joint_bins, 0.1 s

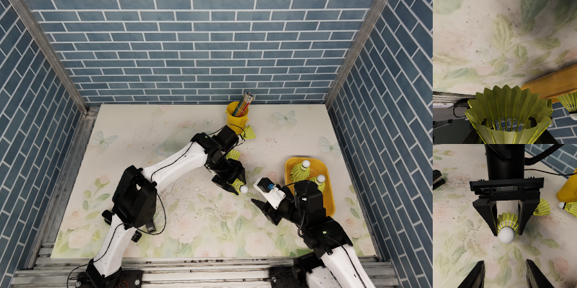R joints 17 35 30 -29 -23 -25, 212 -171 176, 60 60 -53, 76 -63 15, 42. L joints -46 130 115 -59 36 -98, 277 -117 109, -27 -56 -79, 76 -63 18, 45. Camera -107 -22 926, 57 -2 -82, -2 -100 1

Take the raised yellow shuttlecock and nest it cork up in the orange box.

127 129 128 128 127 126 119 128 128 127 128 129 127 104
